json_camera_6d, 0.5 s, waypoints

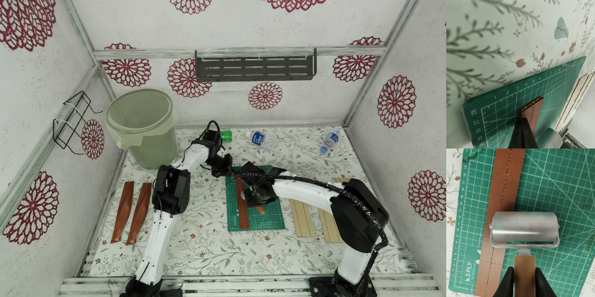R 124 202 893, -5 41 91, 97 -20 14, 23. L 46 111 1024, 66 50 56, 75 -50 -43, 0. Camera 878, -2 -64 -77
{"right": {"position": [0.124, 0.202, 0.893], "rotation": [-0.245, -0.887, 0.392, 0.968, -0.204, 0.144], "gripper": 0.023}, "left": {"position": [0.046, 0.111, 1.024], "rotation": [-0.066, -0.706, 0.705, 0.747, -0.503, -0.435], "gripper": 0.000}}

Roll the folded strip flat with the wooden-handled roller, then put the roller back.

{"right": {"position": [0.121, 0.209, 0.840], "rotation": [-0.531, -0.846, 0.047, 0.755, -0.446, 0.481], "gripper": 0.000}, "left": {"position": [0.055, 0.078, 1.010], "rotation": [-0.055, -0.768, 0.638, 0.706, -0.482, -0.520], "gripper": 0.000}}
